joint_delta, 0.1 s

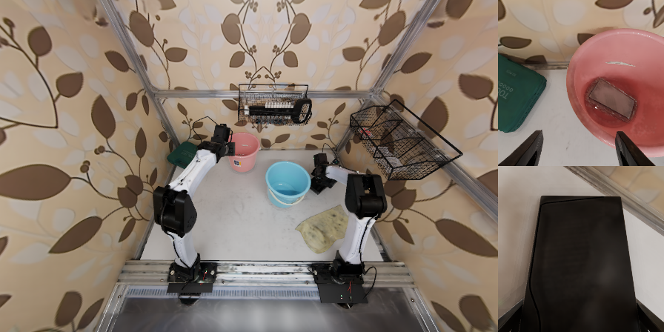R joints 0 123 83 -26 32 44, 476 -397 26, 34 -52 -78, -79 -61 6, 90. L joints -17 109 103 -39 -14 -9, 520 196 238, 74 4 -67, 1 -100 -5, 69. Camera -55 64 798, 63 1 -78, 1 -100 0

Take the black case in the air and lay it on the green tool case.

R490418481523471381470 L490403368658521610501
